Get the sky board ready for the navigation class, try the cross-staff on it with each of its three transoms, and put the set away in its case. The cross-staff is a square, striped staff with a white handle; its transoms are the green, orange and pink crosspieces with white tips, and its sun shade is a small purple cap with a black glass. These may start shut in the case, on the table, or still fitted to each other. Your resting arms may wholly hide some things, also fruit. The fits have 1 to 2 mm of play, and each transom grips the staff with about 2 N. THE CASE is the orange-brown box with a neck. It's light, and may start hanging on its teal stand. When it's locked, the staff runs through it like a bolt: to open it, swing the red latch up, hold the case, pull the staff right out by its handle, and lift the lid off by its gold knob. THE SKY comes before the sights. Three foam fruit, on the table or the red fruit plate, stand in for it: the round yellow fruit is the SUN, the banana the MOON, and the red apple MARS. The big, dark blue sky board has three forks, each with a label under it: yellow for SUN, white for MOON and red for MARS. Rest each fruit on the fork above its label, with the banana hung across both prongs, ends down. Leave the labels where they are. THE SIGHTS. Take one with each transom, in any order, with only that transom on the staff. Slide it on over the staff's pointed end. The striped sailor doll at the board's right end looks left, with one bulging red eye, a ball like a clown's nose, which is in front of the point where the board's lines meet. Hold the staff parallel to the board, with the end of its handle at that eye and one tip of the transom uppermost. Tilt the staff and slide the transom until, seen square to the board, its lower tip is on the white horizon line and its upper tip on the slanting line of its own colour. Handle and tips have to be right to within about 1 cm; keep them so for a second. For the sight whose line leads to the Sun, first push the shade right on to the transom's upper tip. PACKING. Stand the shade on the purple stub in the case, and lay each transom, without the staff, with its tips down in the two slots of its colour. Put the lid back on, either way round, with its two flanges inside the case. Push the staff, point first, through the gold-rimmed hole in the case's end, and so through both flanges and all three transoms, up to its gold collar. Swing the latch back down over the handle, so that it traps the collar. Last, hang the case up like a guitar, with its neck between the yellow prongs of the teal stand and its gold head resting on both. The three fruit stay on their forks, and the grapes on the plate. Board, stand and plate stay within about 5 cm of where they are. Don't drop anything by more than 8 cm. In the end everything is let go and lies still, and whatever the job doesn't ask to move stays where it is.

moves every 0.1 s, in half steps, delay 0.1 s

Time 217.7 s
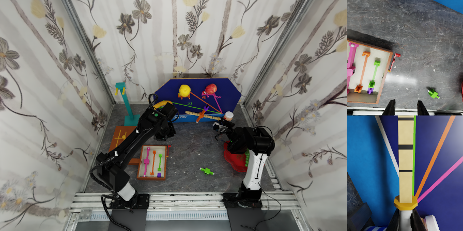C551 R590700409471505596533407516013 L496673354517596521593477528029

R487490460464486498490 L504518517
R473502445460484492490 L502508510
R463502439462484486490 L498510504
R448502437473486478490 L497510501
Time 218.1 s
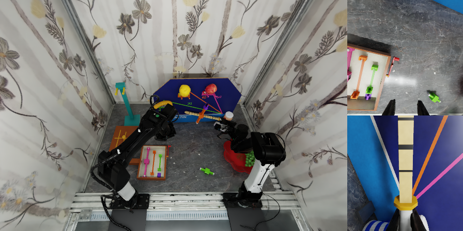C551 R588694404467515593532409526013 L497674356519596523593475527029

R434502435483484473490 L496510500
R434502440491488470490 L496510500
R441500445499492467490 L496508498
R446494449504494465490 L498504499
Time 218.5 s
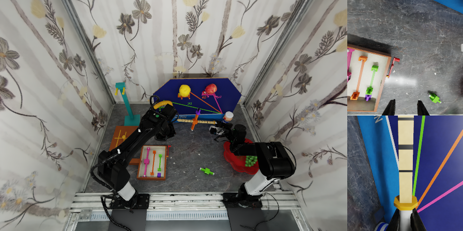C551 R574691393460525588517407534013 L497675356519596522593476527029

R450490453508496466490
R451492451510496465490
R451496451511496463490
R454500455512498466490
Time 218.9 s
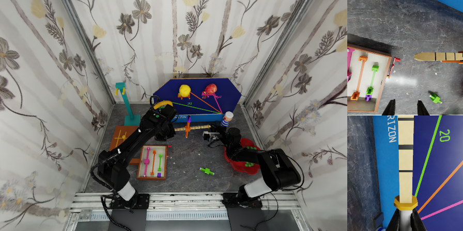C551 R563690384458526587501404529013 L497675356519596522593476527029

R451504456515498465490
R455506457515498465490
R456504460516498468490
R477492477516502477490
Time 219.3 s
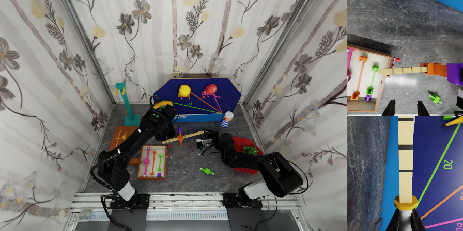C551 R552693375456529585484404524013 L497675356519596522593476527029

R485488485517504481490
R489486489517504485490
R482486486517502485490
R484488487516502487490
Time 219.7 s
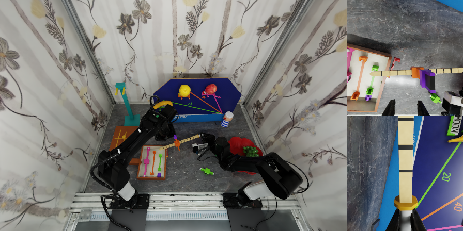C551 R547694372457529586476405520013 L497675356519596522593476527029

R488490493513502490490
R493492495512502492490
R494496498510502491490
R493498495508502490490
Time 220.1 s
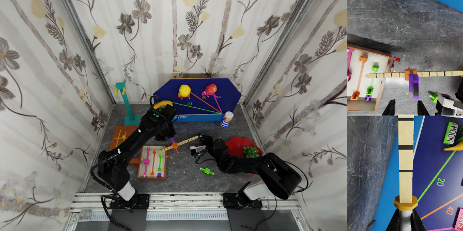C551 R545693369457527586472405515013 L497675356519596522593476527029

R491498496508502490490
R493496497508502492490
R497498501507502494490
R503496503506502496490
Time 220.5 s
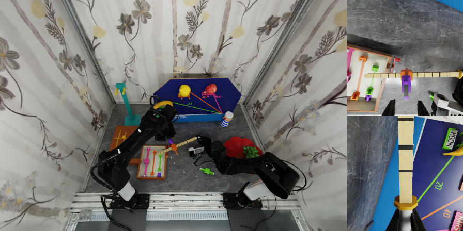C551 R543694368457526586469406514013 L497675356519596522593476527029

R505494504506502496490
R503494503505502498490
R503494503
R503494503
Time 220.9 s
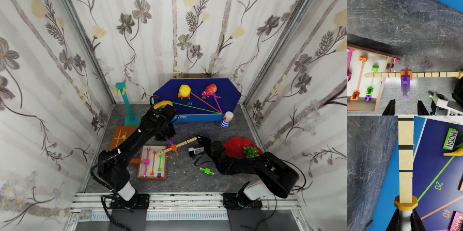C551 R543694368458526587469406513013 L497675356519596522593476527029

R503496503
hold
hold
hold
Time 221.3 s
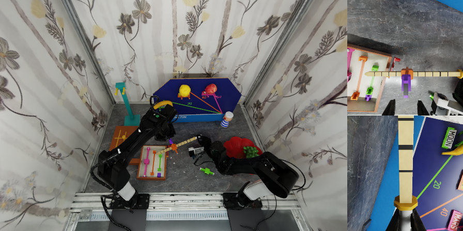C551 R543693368458525587469406511013 L497675356519596522593476527029

hold
hold
L503514503500500500496
L504526506
L505536509499498502500
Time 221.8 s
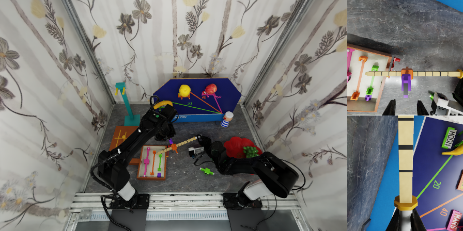C551 R543693368458525587468406511014 L497676356519596522593476527026

L507538509
L509532510
L508532512501496503500
L507534509
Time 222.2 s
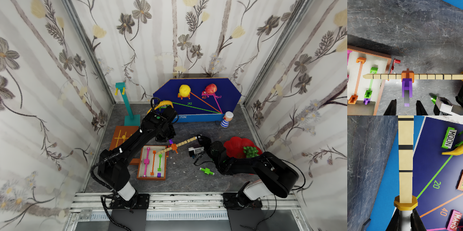C551 R543693368458525587468406511014 L497679357519596522593476527026

L507534509
L505534509501494503500
L504528510501494503500
L503522508
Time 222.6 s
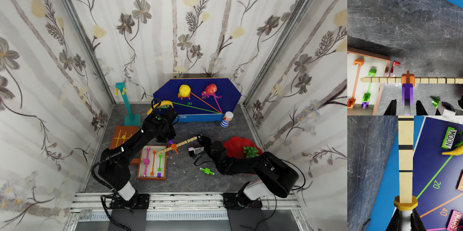C551 R543693368458525587468406511014 L498682357518596522593476528026

L503516508
L502516505
L500516504
L501516503
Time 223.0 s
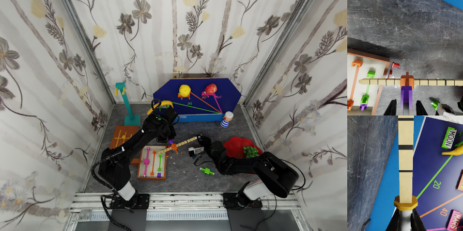C551 R543693368458525587468406511014 L498683358519595523593475528026

L499514502
L500510500
L503504499
hold
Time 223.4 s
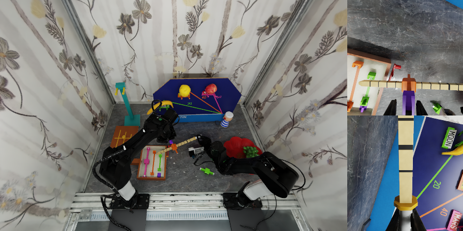C551 R543693368458525587468406511014 L498685358517596523593477530026

hold
hold
hold
hold
L498500499500502500485
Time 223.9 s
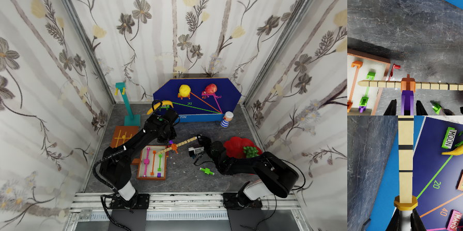C551 R543693368458525587468406511014 L498685358517596523593477530026

L498500499500502500485
L498500499500502500492
hold
hold
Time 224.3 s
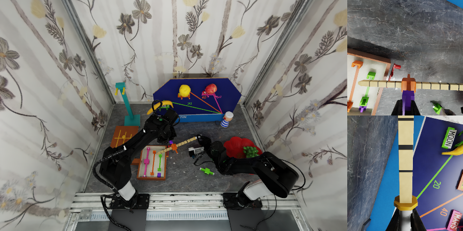C551 R543693368458525587468406511014 L498685358517596523593477530012

hold
hold
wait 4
L503498499500500500489
L503498499500500500489
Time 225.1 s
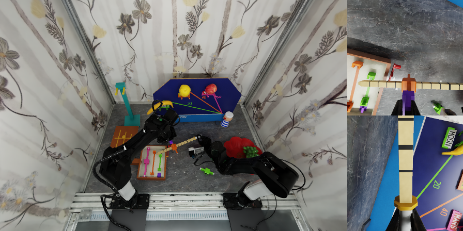C551 R543693368458525587468406511014 L498685358517596523593477529007

L501498498500500500494
L500498500500498500495
L500498500500498500495
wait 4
L495480502
L490464502
L485448505
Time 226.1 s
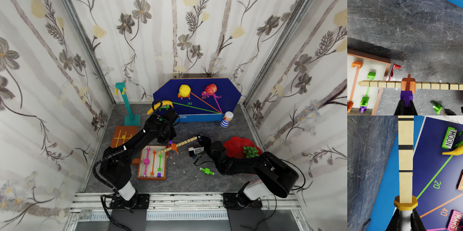C551 R543693368458524587469406512014 L498684358517596523593477529006

L483440504
L484458502
L487480499
L491498496495504502495
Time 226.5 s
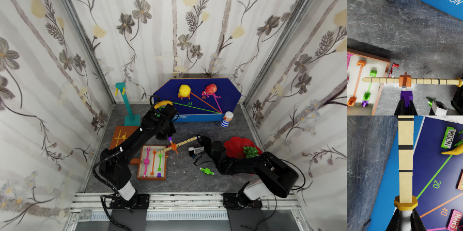C551 R543693368458524587470405512014 L497676359517595525592476530006

L494498498
L497496501
L500496504
L500498504
